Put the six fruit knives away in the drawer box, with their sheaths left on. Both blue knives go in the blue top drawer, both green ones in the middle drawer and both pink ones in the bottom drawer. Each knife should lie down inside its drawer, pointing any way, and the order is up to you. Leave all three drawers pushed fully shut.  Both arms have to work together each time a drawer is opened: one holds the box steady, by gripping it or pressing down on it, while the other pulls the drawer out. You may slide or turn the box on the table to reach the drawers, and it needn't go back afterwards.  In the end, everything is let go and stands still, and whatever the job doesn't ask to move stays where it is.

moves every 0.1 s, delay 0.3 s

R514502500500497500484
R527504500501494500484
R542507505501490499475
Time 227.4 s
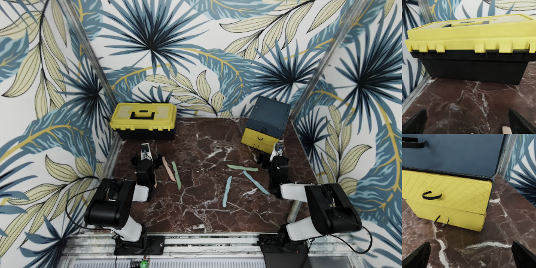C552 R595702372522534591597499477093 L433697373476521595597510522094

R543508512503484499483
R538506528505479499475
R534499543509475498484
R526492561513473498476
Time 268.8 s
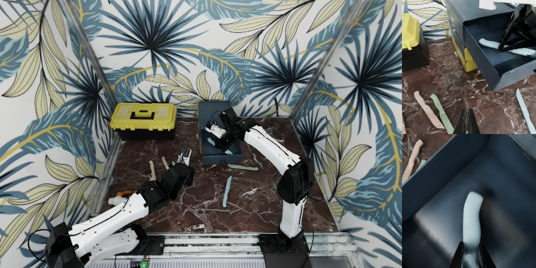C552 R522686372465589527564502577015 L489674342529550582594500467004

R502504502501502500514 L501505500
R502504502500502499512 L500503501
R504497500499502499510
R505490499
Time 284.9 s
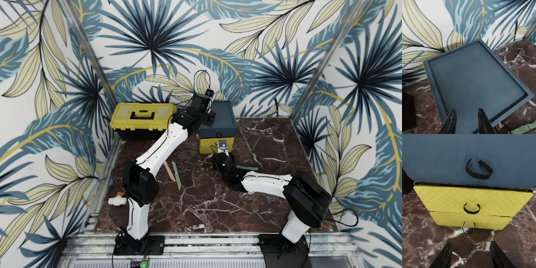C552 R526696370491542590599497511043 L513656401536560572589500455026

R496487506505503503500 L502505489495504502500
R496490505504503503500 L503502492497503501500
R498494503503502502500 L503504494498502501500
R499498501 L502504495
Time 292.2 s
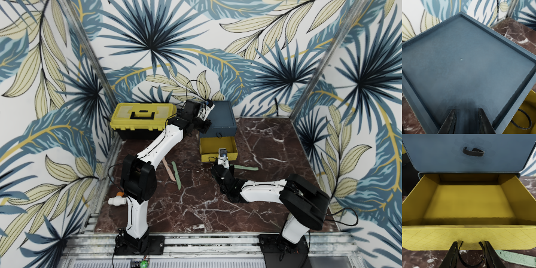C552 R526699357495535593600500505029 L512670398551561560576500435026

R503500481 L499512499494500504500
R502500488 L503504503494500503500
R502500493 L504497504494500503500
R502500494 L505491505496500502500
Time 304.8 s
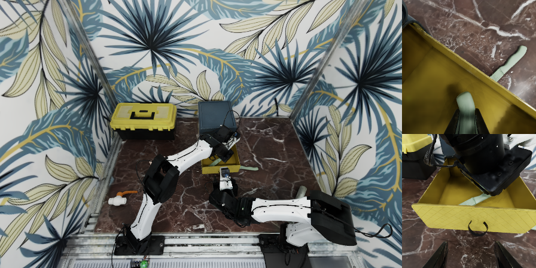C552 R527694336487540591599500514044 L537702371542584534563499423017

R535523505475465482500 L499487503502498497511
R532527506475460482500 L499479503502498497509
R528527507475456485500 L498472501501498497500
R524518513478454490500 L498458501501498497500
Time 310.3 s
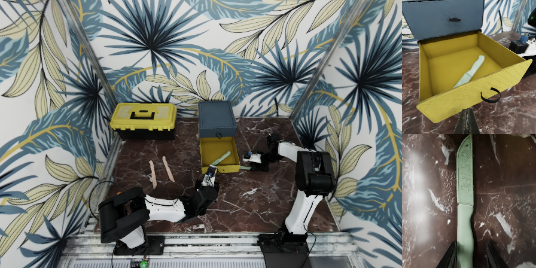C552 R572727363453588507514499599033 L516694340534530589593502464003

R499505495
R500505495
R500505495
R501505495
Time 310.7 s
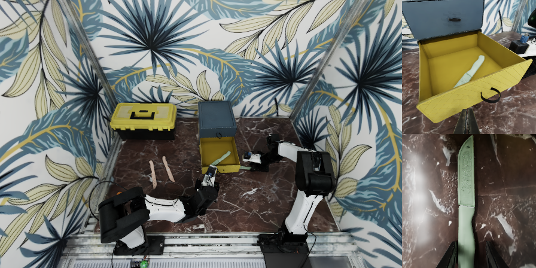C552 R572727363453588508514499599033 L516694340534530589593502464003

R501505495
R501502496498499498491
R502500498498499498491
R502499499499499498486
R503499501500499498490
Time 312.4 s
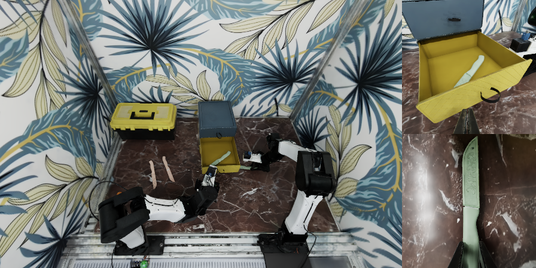C552 R572723361454589503514504599017 L516694340534531589593502464003

R536444490494539498490
R526439488497536502490
R507435487501527506490
R493433487504519508490
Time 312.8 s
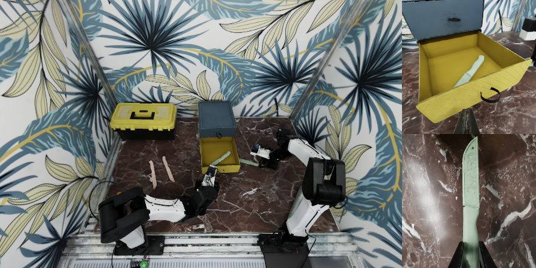C552 R584711359462592511546509588017 L516694340534531589593502464003

R471436489508507507490
R455439491510499506490
R436448494511489503490
R429455498511485501490
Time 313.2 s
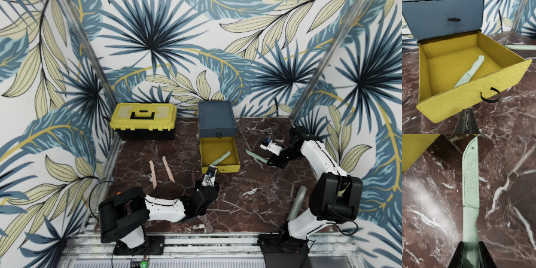C552 R585695354462590520564510577017 L516694340534531589593502464003

R425466507509487498490
R426474514508491494490
R432485525505500493490
R437494533502509493490
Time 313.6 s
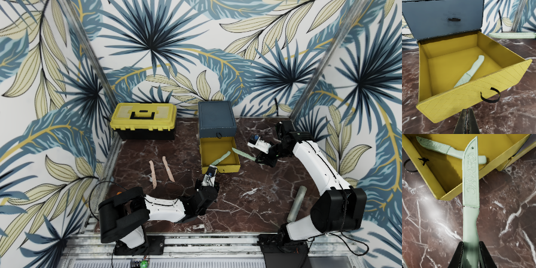C552 R561684351458589518547505588017 L516694340534531589593502464003

R451497538500519495490
R461495540500525496490
R480490530502521499490
R493487519503515500490
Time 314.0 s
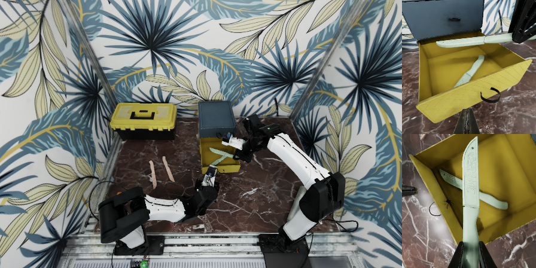C552 R537684356465592514544503590017 L516694340534531589593502464003

R502485510504509501490
R501484509505506502490
R499484509505504502490
R499484509506503502490
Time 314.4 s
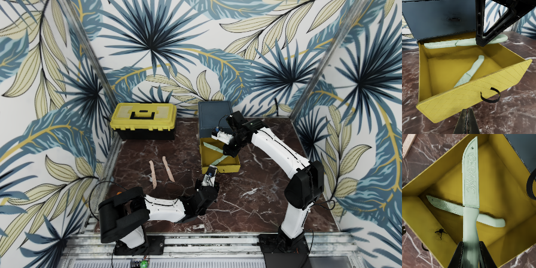C552 R532686362471594517557503582017 L516694340534531589593502464003

R499485508505502502490
R499489505504501502490
R499491503503500502490
R499493502
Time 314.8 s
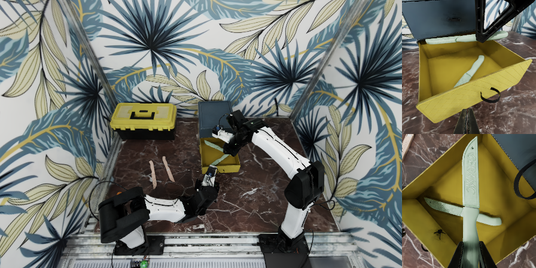C552 R532684363471594520559501581017 L516694340534531589593502464003

R500494502
R500494502
R500495501
R500496501
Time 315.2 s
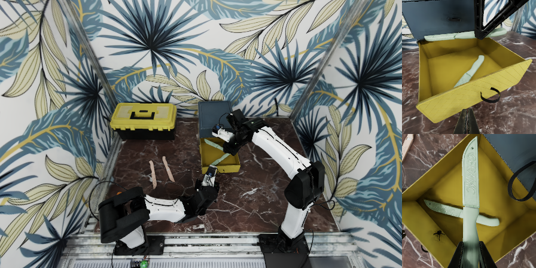C552 R532684364470593521559501580017 L516694340534531589593502464003

hold
hold
hold
hold
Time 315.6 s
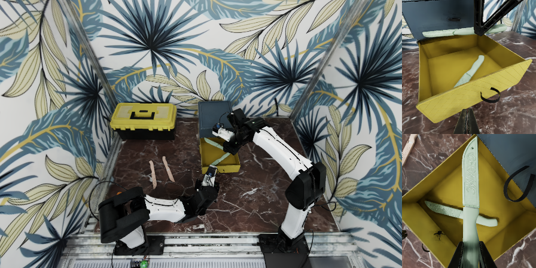C552 R532682364469593522559500580017 L516694340534531589593502464003

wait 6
R499507500
R499513502
R499525501
R500537499
R501543498
R500540501
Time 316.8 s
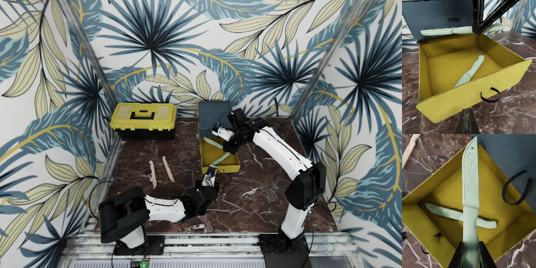C552 R531683365468592523559500581017 L516694340534531589593502464003

R499531503
R498524504
R498516503
R499512501
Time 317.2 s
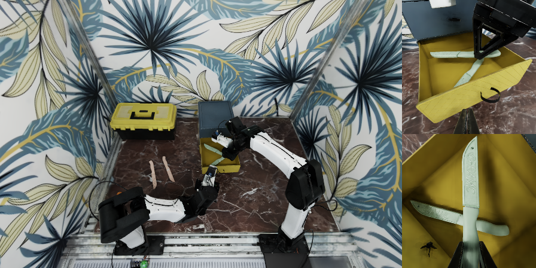C552 R532696363470593520559501581017 L516694340534531589593502464003

R500510500
R501510498
R502509497
R502510496
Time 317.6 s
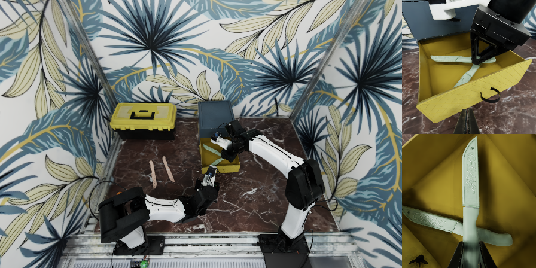C552 R531699365469592523559500581017 L516694340534531589593502464003

R503510495
R503510495
R503508495
R501505498
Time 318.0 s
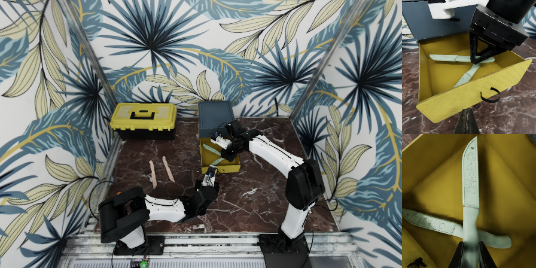C552 R531699365468592524559500581017 L516694340534531589593502464003

R500502499
hold
R500501500500500500514
R501500500500500500511
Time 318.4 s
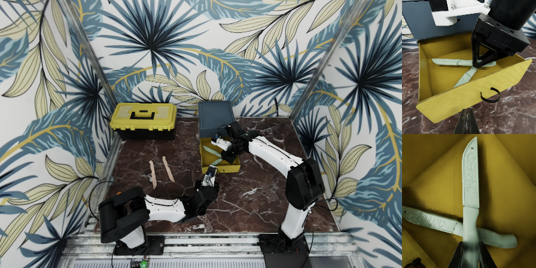C552 R531701364469592522559500581017 L516694340534531589593502464003

R501492499500500499509
R501484499
R503470497 L499500508
R505456498 L499500515
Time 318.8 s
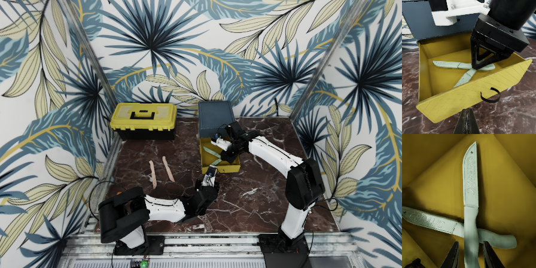C552 R531701364469592522559500581027 L516694340534531589593502464003

R507448496 L499500531
R509444493 L498496545
R511453491500503501516 L500492557502501497500
R512463490500505502516 L502489562502502497500
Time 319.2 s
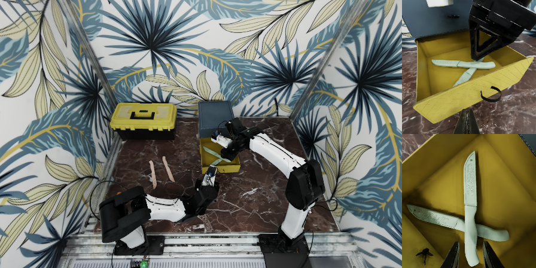C552 R531692365469592523559500581027 L516696342533533588593503464003

R511479490500509505510 L503490565503503497500
R508486495502513508500 L503491564503503498500
R505495498504517511500 L503491559503504498500
R503501503507519514500 L503491555503504499500
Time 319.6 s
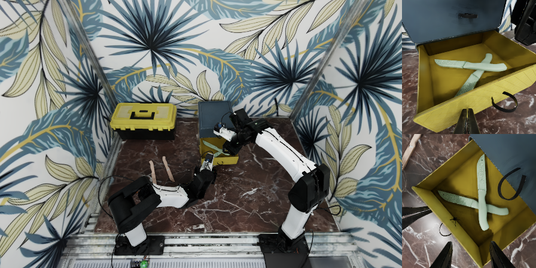C552 R533679364467591526561499579043 L514697362531534589594501466003

R500505509510521516500 L503490547503504499500
R498507514513523518500 L503491541503503499500
R496508519516524519500 L502493531502503500500
R496508523519526520500 L501494525
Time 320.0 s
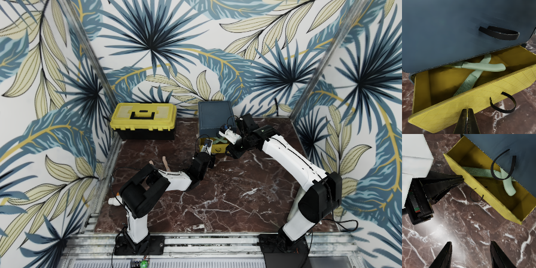C552 R536683360464587533572504569043 L514697379532533589594500466003

R494508526522526520500 L499495518
R492507526524526520500 L499495513
R491505527526525520500 L498496509
R492503528527526520500 L498495508
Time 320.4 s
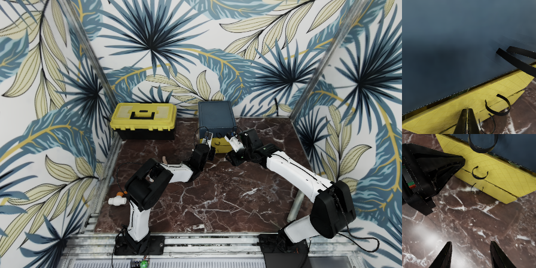C552 R537693360461578549585509552043 L515697387534533588593500464003

R491499529528525519500 L497495509
R491500529529525518500 L497495509
R491503527528524515500 L495494505
R493503525527523512500 L493493501
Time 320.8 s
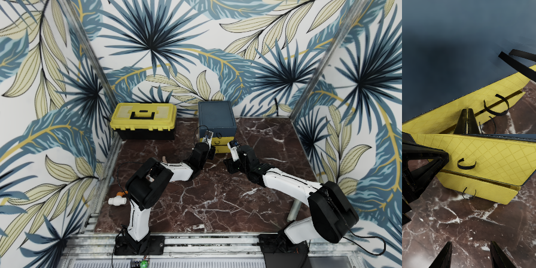C552 R536704362464563569592513537043 L515697387535533587593500463003

R492497524527522510500 L489489490
R491493523527521507500 L485486479
R490491520525519503500 L487465473498498501516
R488490518523518499500 L495441472495499502516
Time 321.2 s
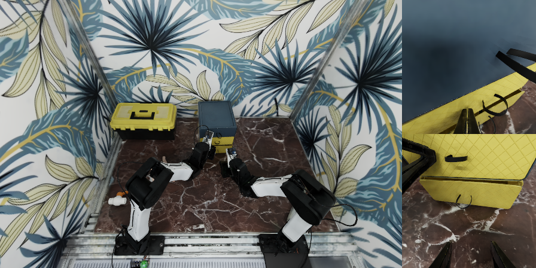C552 R532714367473547584596512524043 L515697387536534587592500462003

R485483519520515496500 L502423481491500503517
R484482517518513493500 L508420487488502504509
R492485512512511495500 L504437500483504508505
R500491507508508496500 L499460507477506512500
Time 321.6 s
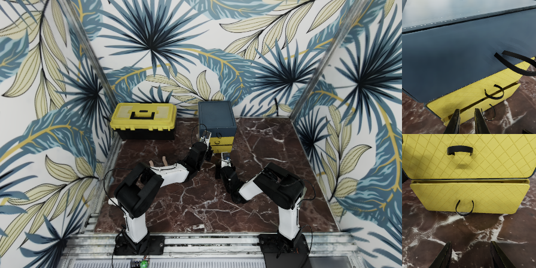C552 R527717370485532594599505514043 L513684381535537586592502462022

R505495504505507498500 L494486518474508513500
R504497503504505499500 L489508529472509515500
R502498502503504500500 L486531532473510515500
R501499502502504500500 L488536530475511514500
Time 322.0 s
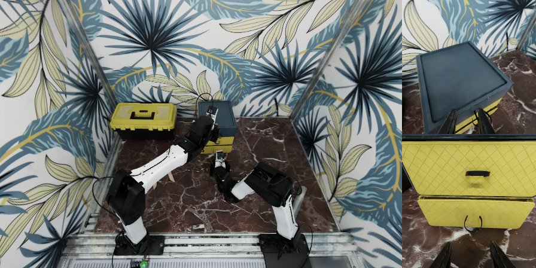C552 R524714373491524597600500509043 L517652388539542582591499458026

R500499502502503500500 L493532510480510510500
R499498501 L498522494486508506500
L501515483490506504500
L503505486495504502500
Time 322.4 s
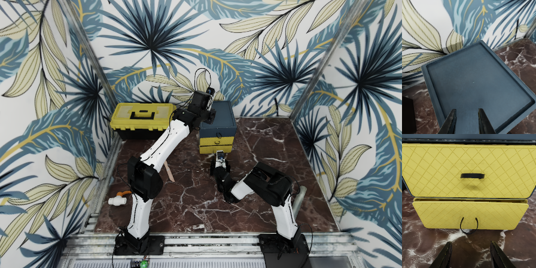C552 R525713374495522597600499506043 L513657405536561571589500454026

L504499491498503501500
L504497493
L504496495
L504496496
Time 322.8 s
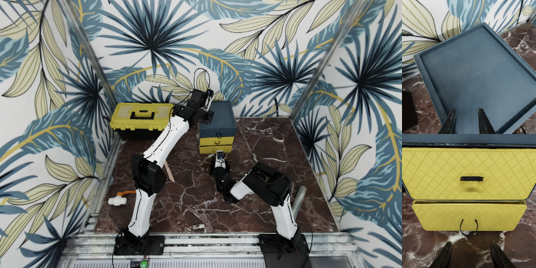C552 R525713374496521598600499505043 L511662402536568564587500451026

L503496497
L501495499
L499495500
L499496500
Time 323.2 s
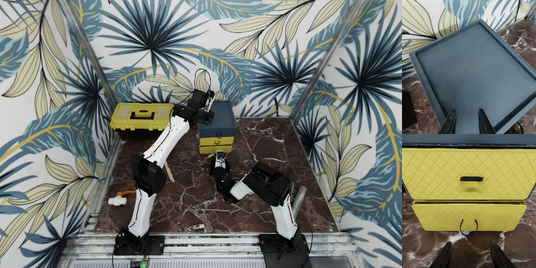C552 R525713374496521598600499505043 L512662401537569562586500449026

L499497500
L499497500
L499497500
L499497500
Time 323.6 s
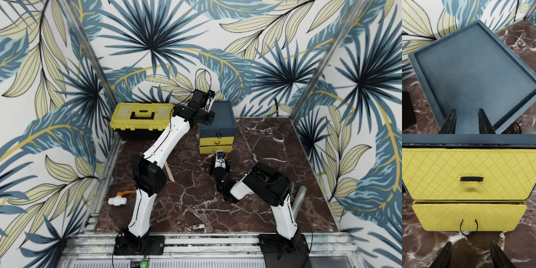C552 R525713374495521598600499505044 L512661401537569563586500449026

L499498500
L499498500
L499498500
L499498500
L499498500
L499498500
L499498500
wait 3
L500502501
L500502501
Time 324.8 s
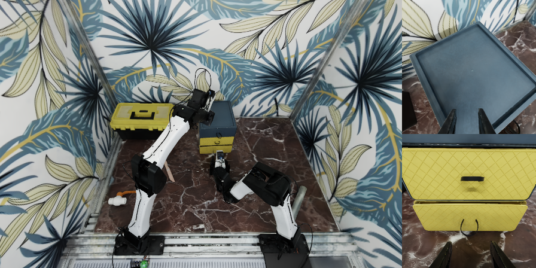C552 R525713374495521598600499505043 L512660401537568563586500449026

R499505509 L499509500
R498509519 L499516499
R498514528 L498519498
R501514532 L500515500502499499500
R504509527 L501508502503499498500
R502504520 L502503504504499498500
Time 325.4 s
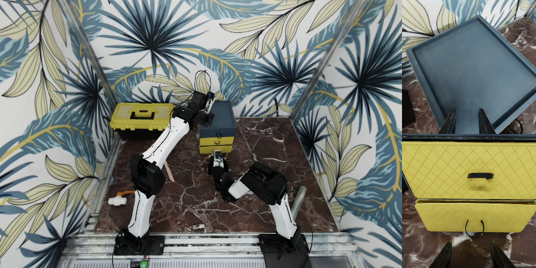C552 R522716377494521597600499506044 L511666399537570561586499449026

R502500512 L502500505504499498500
R501499507 L501501504503499498500
R502500504500500501494 L500503502
R503500504500501501494 L499503500
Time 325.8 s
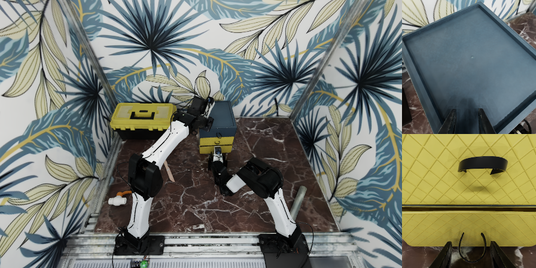C552 R523719385495522598600499505044 L512669399537569562586499449026

R504500504 L498504499
R503500503 L498506499
R503500502 L498506500
R502500502 L499506500
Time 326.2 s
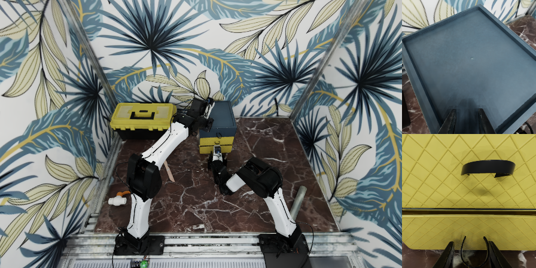C552 R523719385495521598600499506038 L512670399538567564586499449026

L499506500
L499506500
L499506500
L499506500
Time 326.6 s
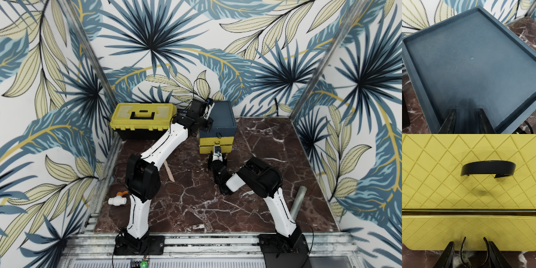C552 R523719385495521598600499506038 L512670399538566564586499449026

L499506500
L499506500
L499506499
L499506499
L499505499
L498506499
L498506499
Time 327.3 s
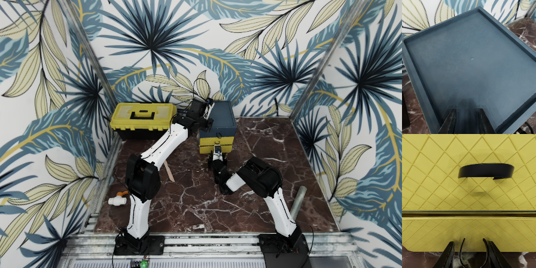C552 R523719386495521598600500505038 L512670399538566565586499449026

L499505499
L499505499
L499505499
L499505499
L499505499
L499505499
L499505499
L499505499
L499505499
L499504499
L499504499
L499504499
R500500499500500499494 L498507498
R501500500500500499494 L497510496
R501500500500500499492 L497514495
R500500499500499500495 L497516494
R499500499500499500493 L497518493497501502500
R499500500500499500493 L496520492496501502500
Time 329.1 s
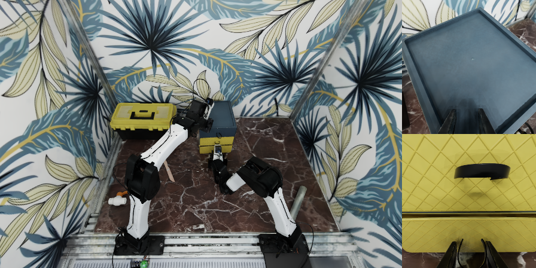C552 R524719386496521598600500504031 L511670399539564566586499450026

R500500494500499500493 L496520492495501503500
R500500487 L497520492494501503500
R501500473 L498520492494501503500
R502501460 L498520492494501503500
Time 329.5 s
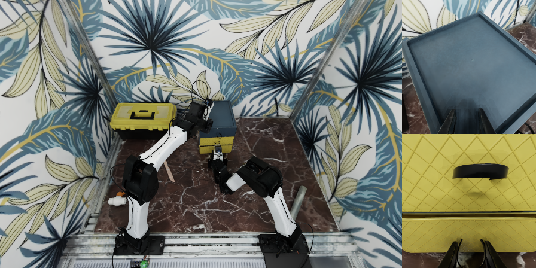C552 R524719386496521598600500504031 L511670399540562568587500450026

R503501448 L497520492494501504500
R503501442 L497520492493501504500
R504500440 L497520493493501504500
R504500439 L497520493493501504500
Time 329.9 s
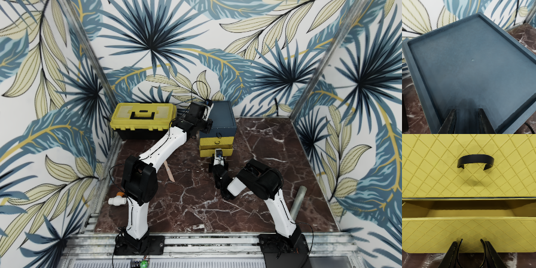C552 R524719376495520598600500505031 L511670399540561568587500450026

R504500443 L497520492493501504500
R503500448 L497520492493501504500
R502500461 L497520492493501504500
R502500470 L497520492493501504500
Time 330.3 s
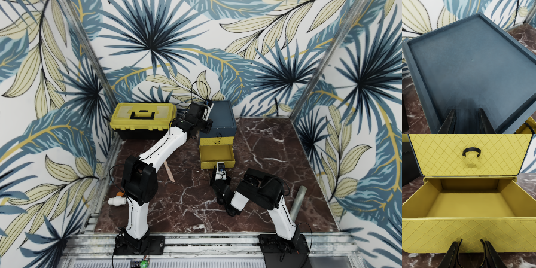C552 R525719357495520598600500505031 L511670399540561568587500450026

R501500483 L500513497493501504500
R500500490 L502505501493501504500
R499500494 L503497503494501503500
R499500495 L505492504496501502500
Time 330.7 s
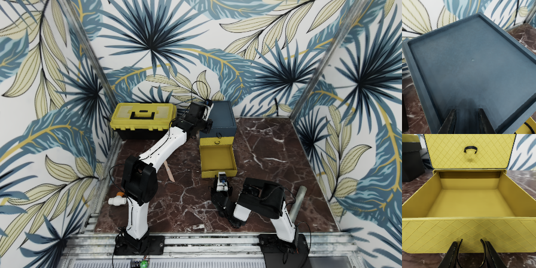C552 R526719347495520598600500505031 L511670399539562568587500450026

R499500495 L505479503
R499500495 L504466504
R499500496 L496464496501499499516
R499500497 L488466488501497499516
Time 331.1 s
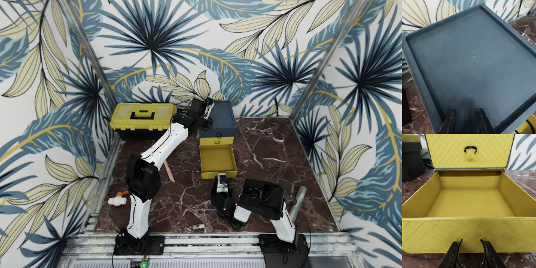C552 R526719346496520598600500504031 L511670399535570562587500451026

L475481476498493500508
L466482468498490500500
L456487460498487499500
L450498458497485500500
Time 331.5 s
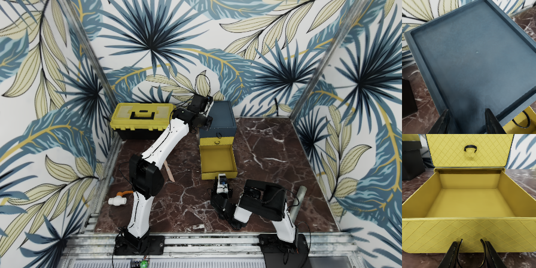C552 R526719346496521598600500504031 L507669395530576558588501453041

L446507461499482499500
L444510465501480498500
L444512468503478496500
L446512472505478495500
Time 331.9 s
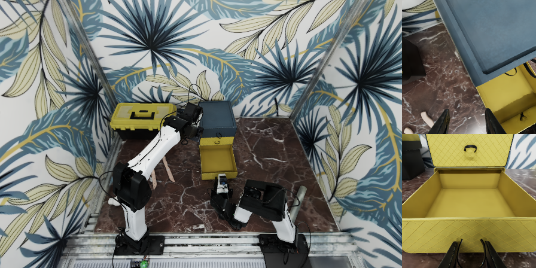C552 R526719345496521598600500504031 L490676377516585550594503466041

L448514476507477494500
L449517478507478494500
L451519481508478494500
L453520483508479494500
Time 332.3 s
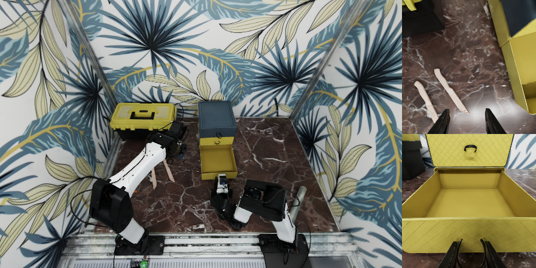C552 R526719345496521598600500504031 L469689360500590543599506487041

L458518487509481495500
L462516491510482495500
L470510498511485495500
L475506502511488495500
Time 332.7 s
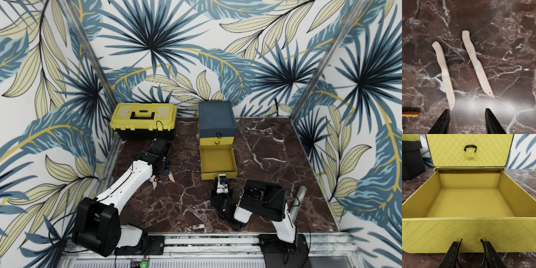C552 R526719345496521598600500504031 L450703345490593536599506511041

L488496512512493496500
L498489518513497496500
L505484523513500496500
L505484522512501497500
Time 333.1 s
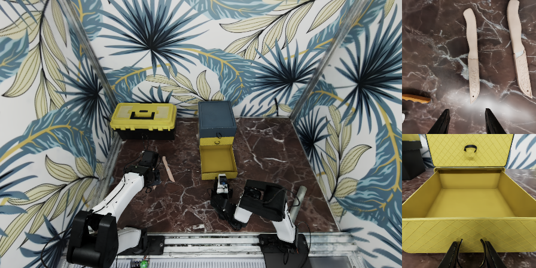C552 R526719345496521598600500504031 L439711338485594532596507526041

L505485520511501497500
L505485519511501497500
L504486517510501497500
L504489514508501497500
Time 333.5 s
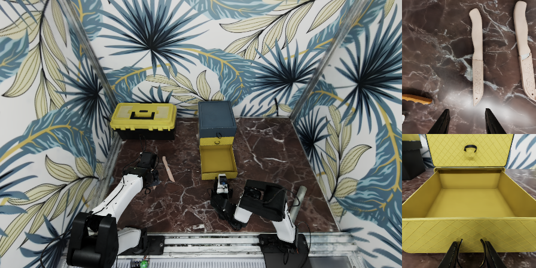C552 R526719345496521598600500504031 L439711339485593534596505527041

L502493509504501498500
L501496505
L501497503
L501498502
